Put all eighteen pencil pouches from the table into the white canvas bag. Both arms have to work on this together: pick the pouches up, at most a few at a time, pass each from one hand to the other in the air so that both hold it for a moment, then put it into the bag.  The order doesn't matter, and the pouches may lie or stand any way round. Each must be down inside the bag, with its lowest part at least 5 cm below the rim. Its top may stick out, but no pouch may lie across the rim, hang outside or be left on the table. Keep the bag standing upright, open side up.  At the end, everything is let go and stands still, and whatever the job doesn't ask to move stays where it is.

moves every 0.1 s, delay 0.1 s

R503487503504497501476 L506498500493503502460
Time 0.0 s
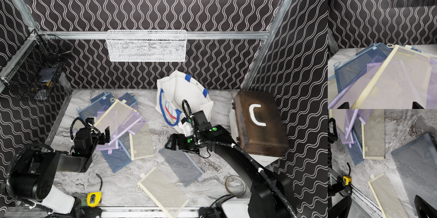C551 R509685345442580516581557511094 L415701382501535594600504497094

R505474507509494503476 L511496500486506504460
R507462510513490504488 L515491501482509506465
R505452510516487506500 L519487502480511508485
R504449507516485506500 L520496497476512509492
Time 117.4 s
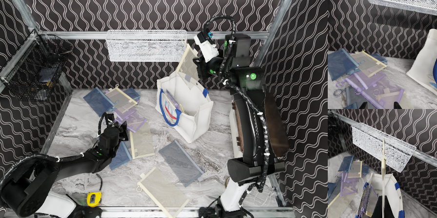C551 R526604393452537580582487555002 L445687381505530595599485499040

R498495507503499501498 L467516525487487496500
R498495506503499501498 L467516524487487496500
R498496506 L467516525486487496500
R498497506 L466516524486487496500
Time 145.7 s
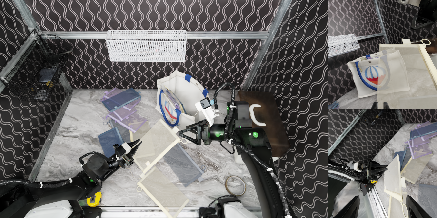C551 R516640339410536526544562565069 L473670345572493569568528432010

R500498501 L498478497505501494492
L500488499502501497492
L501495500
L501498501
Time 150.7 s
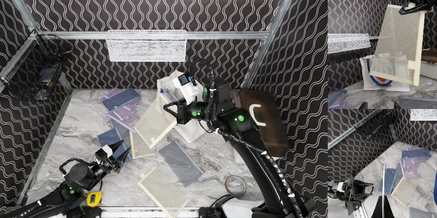C551 R499621352418538542556541572002 L460666338564495577577511437040

R520472526511511487499 L478532510471485503500
R522475528511511487499 L477531509471485503500
R525479532511511488499 L476529509472484502500
R526483533511511488499 L475527509472484502500
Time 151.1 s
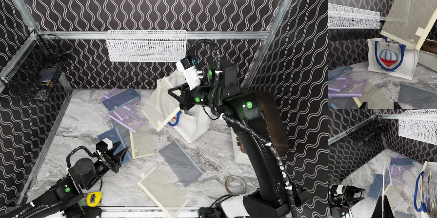C551 R504608361426539555566524571002 L455673341552519583585495447040

R527487536510510489499 L475528507472484502500
R527489538510509489499 L475528506472484502500
R528494539510508490499 L476527504473485501500
R527498539510508490499 L476525503473485501500
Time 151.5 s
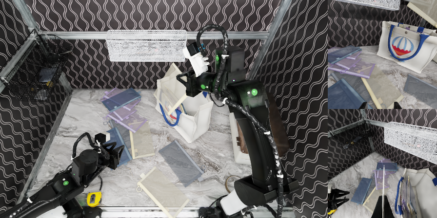C551 R511604371434539564573512568002 L450678344541538583591485461040

R526499539510507490499 L478524501473486500500
R526497540511507491499 L479522500473487500500
R526495541512507492499 L481520499473487500500
R527495541513507492499 L481520498473488500500
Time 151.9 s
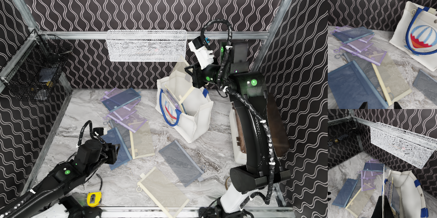C551 R518605382441540570577501564002 L444684347529558576595477480040

R526491543514507492499 L482519496474488499500
R526489544515507492499 L482519495473488499500
R518488532512505494499 L481518494474487499500
R511490518509504496499 L480518496474487499500
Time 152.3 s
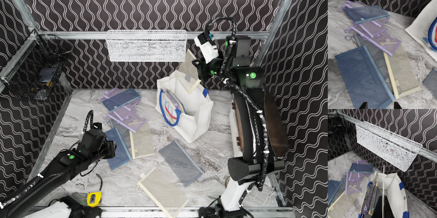C551 R526606394448538576580490559002 L439689350520576562597474500040

R506489508507503498499 L476523496473488499500
R504488505506503499499 L473526496472488500500
R504490504505503500499 L474525496473488499500
R504490503504503500499 L478522494474489499500
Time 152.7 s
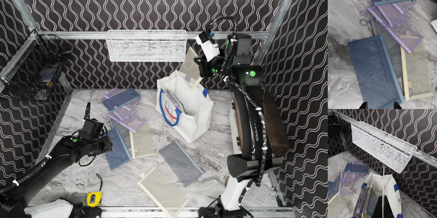C551 R527606397449537578580487558002 L432695353513588545595476520040

R504491503504503500499 L485514492480493499500
R503493501502502500499 L487511491481493499500
R502495501 L488510490482493499500
R501497500 L487511491482493500500
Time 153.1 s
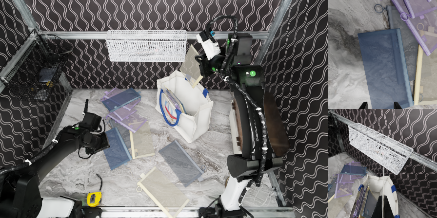C551 R528604397451534580581484556002 L427700355511595529592479533040

R500502501 L490508489485495500500
R499505501 L491507488486495500500
R499505501 L491505488487495500500
R500505501 L490506490487495500500
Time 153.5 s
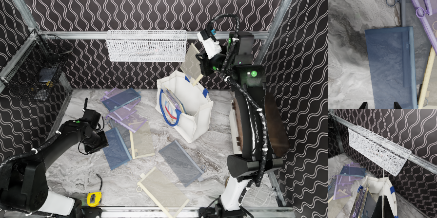C551 R528602397452533581581483556002 L425703355511597520590482540040

R500505501 L490506490486495501500
R500504501 L490506489486495501500
R499504501 L491505489487495501500
R499504501 L492503487489496500500
